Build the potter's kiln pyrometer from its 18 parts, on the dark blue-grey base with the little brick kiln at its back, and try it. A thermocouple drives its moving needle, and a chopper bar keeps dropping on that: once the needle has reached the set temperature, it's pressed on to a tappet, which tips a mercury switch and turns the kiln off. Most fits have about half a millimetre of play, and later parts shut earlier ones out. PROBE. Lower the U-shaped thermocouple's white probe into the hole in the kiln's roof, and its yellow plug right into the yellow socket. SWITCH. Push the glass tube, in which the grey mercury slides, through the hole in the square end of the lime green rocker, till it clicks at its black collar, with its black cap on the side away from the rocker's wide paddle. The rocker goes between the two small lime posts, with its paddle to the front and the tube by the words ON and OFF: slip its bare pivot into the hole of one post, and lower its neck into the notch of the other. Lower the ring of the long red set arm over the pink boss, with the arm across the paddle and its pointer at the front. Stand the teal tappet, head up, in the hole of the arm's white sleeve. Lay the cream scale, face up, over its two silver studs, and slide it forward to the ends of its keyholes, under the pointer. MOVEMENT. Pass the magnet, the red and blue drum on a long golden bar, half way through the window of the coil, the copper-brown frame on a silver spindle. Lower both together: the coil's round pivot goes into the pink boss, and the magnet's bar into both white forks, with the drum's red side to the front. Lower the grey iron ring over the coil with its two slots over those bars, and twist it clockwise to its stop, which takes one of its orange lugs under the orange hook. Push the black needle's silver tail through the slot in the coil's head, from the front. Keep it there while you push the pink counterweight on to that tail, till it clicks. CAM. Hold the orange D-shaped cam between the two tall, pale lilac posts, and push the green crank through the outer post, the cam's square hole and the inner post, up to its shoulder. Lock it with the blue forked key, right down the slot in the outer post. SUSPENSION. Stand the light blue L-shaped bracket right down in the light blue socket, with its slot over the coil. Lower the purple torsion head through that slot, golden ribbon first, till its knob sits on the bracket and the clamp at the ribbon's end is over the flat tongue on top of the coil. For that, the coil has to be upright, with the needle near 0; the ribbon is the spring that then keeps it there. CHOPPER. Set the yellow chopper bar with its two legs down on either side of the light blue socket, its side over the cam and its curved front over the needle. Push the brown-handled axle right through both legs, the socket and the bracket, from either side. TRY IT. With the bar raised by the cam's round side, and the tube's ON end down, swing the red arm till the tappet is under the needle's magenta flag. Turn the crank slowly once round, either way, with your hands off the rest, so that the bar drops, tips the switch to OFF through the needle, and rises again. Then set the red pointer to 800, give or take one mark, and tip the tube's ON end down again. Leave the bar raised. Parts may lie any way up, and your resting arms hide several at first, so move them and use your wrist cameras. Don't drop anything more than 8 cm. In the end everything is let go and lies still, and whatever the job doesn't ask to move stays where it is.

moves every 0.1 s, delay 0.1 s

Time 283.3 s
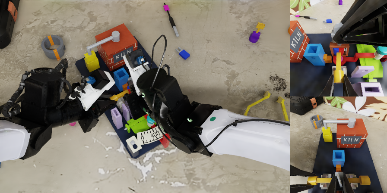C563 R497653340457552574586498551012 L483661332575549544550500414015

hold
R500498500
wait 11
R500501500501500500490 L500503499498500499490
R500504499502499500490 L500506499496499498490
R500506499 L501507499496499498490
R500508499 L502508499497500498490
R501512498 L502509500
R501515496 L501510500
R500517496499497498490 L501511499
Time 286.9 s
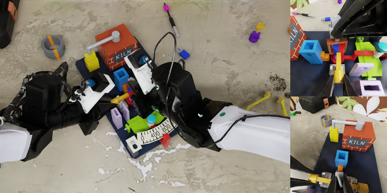C563 R497653341445550566576498565012 L483664331576549543550497414015

R498493499500512501490 L501488506502500502490
R496494499500509501490 L502488506503501502490
R499496500500507501490 L501491506503500501490
R502500502499505500490 L500496504503500501490
R503502501499503500490 L500497503
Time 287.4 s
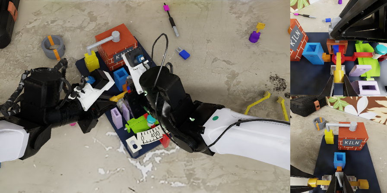C563 R497651341455550574584497553012 L483661331575550543551498414015

R501502501 L500497503
L500497503
L500497503
L500497503
L500497503
L500498503
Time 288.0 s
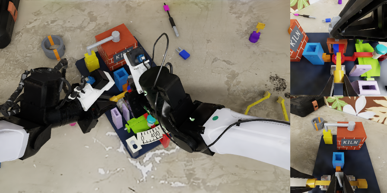C563 R497651341456550574585497552012 L483661331575550543550498414015

L500498503
R500502500 L501498503
R500502499 L501498503
L501498503
R500502499 L501498502
L501498502
L501498502
L501499502
L500499501
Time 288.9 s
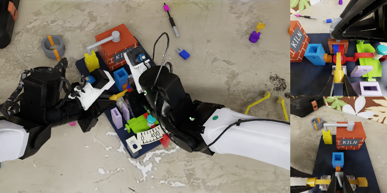C563 R497651341457551575586498552012 L483660332575550544551500414015

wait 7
R499504498 L501503499
R498507497 L501506498500501499490
R498507498 L501506498
R499506498 L500507497
R500507499 L500508496
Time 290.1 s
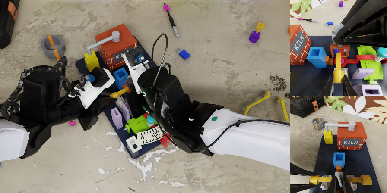C563 R497650340456550575585497552012 L483659333575548545551501414015

R500507499 L499508495
R500507499 L500509495
R500507499 L500509495
R500507499 L500509494
R501506499 L499506495
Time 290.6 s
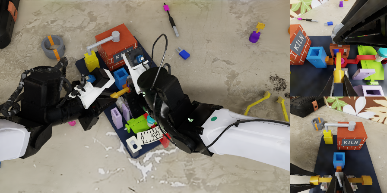C563 R497651340456551575586497552012 L484660333575548545551501414015

R501503499 L500503497
hold
hold
hold
hold
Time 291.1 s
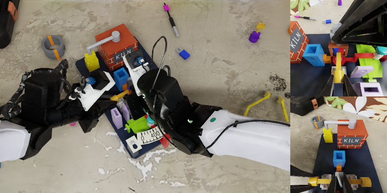C563 R497652340457551574586497552012 L484661332576549544550500413015

hold
R500501500 L499502500498499499490
R499502501500499501490 L498503501497498498490
R499504501 L498504501498498498490
R500505501 L498504501
R499507500 L498504502
R497506499500497500490 L498503503
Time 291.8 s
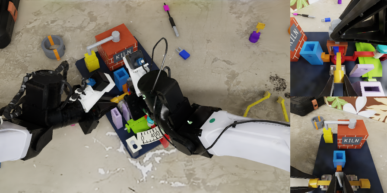C563 R497653340456550575586498552012 L484663331576549543550498413015

R496504499501489500490 L498503503
R494503498501481500490 L498503503
R494505496501477500490 L498503503
R493506495500475500490 L498503502
R493504495501480500490 L498502502
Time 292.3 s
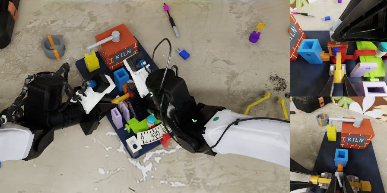C563 R497655340448550569579498562012 L484665331576549543550498413015

R493504494501480499490 L498503502
R494504494501479499490 L498504502
R495503497501481500490 L498506501
R496502499500484500490 L498507501
R497502502500486500490 L497508501
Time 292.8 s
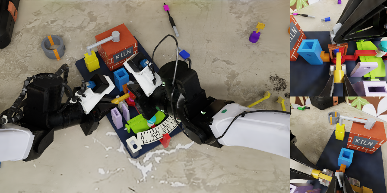C563 R496656340436550558565497576012 L484665331577547543550498413015

R497502502500490500490 L498508501498498501490
R497504500499494500490 L498508501498499502490
R497503498499497500490 L499505499
R497501498 L499503500
R499501499 L499503500
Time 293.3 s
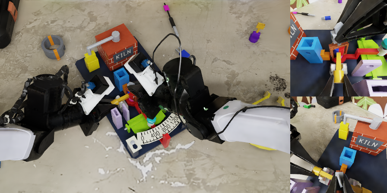C563 R496658341432550553560498580012 L483667332577547543550498413015

L499503500
L499503500
L499503500
L499502500
L499502500
R498501499 L499502500
R498501498 L499502500
R498501499 L499502500
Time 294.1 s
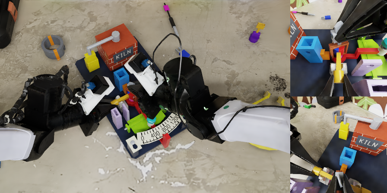C563 R496658341431550553560498580012 L483667332576548543550498414015

hold
hold
hold
hold
R500502500500500499532 L499500500500500501514
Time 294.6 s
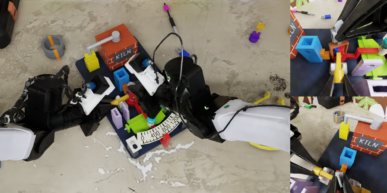C563 R496658341431550552559498581012 L483667332576548543550498414015

R500503500500500498532 L499500500500500501510
R511500490498500497524 L499501499500500501508
R521494481497500497500 L501496500
R526477482499500497500 L495492495502502500500
R528460486 L487489489501503500500
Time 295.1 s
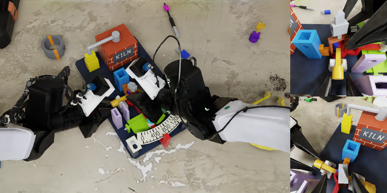C563 R498661337432555548558500582042 L483669331575551542551496414025

R524453495503500499500 L484487485501504501500
R532463498502501497500 L479481494501501501500
R538474500500501495500 L478479504500500501500
R543479501500502494500 L476478511499498502500
R544481500500502495500 L477481523498496503500
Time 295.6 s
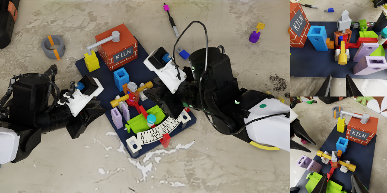C563 R510650336434558548559499581042 L474665330572555543553498415025

R541480497501502495500 L479485530497495505500
R541480496501502496500 L478491534495493506500
R531483495501501497500 L482499526494494505500
R533484492500501497500 L479503524493493506500
R536485489500501497500 L477503525492493506500
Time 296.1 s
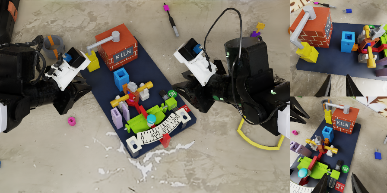C563 R526646337440563550562498578042 L466659342564561547560498420025

R541483487500502496500 L474498533493492506500
R543482484500502497500 L470496535493492506500
R541485479499501497500 L469497532492492507500
R541489476498501497500 L467499530491492507500
R539490472497502497500 L465500528491492507500
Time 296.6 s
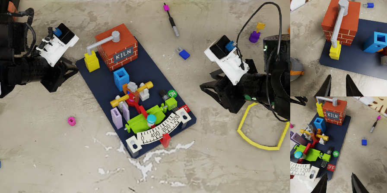C563 R542642335445566551566497575042 L456658355554569548569497427025

R537491468497502498500 L463501526490492507500
R535493465496501498500 L462502524490492508500
R531494464496501499500 L463502521490492507500
R525497464495501500500 L466504517491493506500
R518498466496501500500 L470505512492494505500
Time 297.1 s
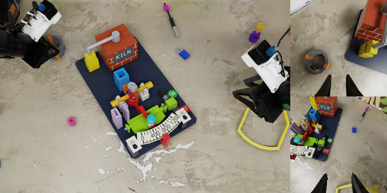C563 R558637328450568553571498571042 L442656367542578546576497436025

R513499470497500500500 L475505510493495504500
R509500475497500500500 L481504507494496503500
R508500480498500501500 L488505508497498501500
R507499483499501501500 L493506509
R507496486501502500500 L496508510
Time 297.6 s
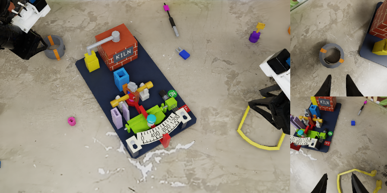C563 R564636321451570552573500569042 L434656370536583543580496440025

R506495487 L497507511501499499500
R506495489502502500500 L497505512
R506496490 L498503513502498499500
R505495490502502500500 L498502515503498499500
R503496491 L498501513503498499500
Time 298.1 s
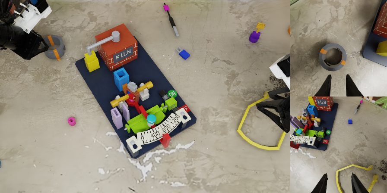C563 R568635319453569554575499566042 L434660372536584541580495440025

R501496492 L498499511503498499500
R499498493 L498498510503498499500
R499498493 L499498509503499499500
R499498493 L499498509503499498500
R499498493 L499498509502499498500
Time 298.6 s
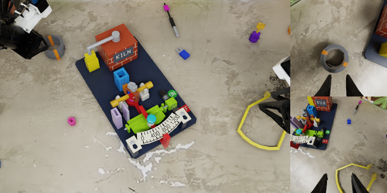C563 R568634319453569555576499565042 L434660373536584542580496440025

R499499494 L499498507
R499501496 L499499505
R500504497
R500504498
R500502499
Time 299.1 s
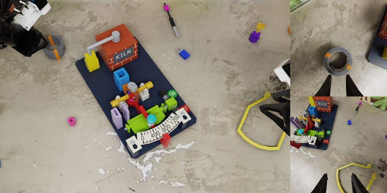C563 R568633317453568556575498566042 L433660375535583544581496441025

L502499500
L502499500
hold
hold
hold
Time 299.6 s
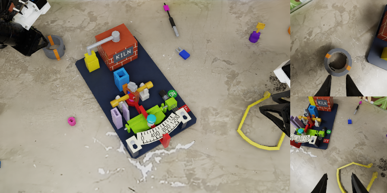C563 R568634317453568556576498566042 L433660375536582544581495441025

hold
L502501501500499500540
L503501504501498500540
L504502505501499500540
L505503505501499500524
L505504504501499501514
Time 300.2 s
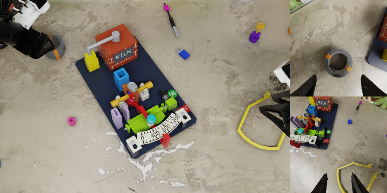C563 R568634317453568556576498566042 L433660376537582544582495442079

L505503504
L506502504
L505504503
L504505504
L503505505
